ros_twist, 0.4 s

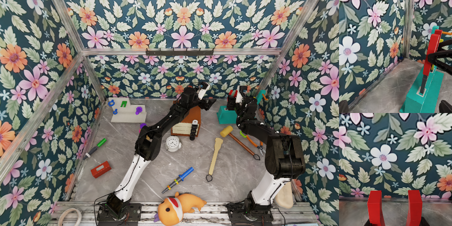R 551 -302 227, 98 4 -17, 4 -100 -1, 43. L 559 -161 228, 55 -82 -13, -83 -56 -1, 93. Camera -119 66 889, 64 1 -77, 0 -100 -1

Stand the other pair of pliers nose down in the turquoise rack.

right_twist: {linear: {x: 0.001, y: 0.000, z: -0.012}, angular: {x: 0.00, y: 0.00, z: 0.00}}
right_gripper: {position: 0.000}
left_twist: {linear: {x: 0.000, y: 0.000, z: 0.000}, angular: {x: 0.00, y: 0.00, z: 0.00}}
left_gripper: {position: 0.093}
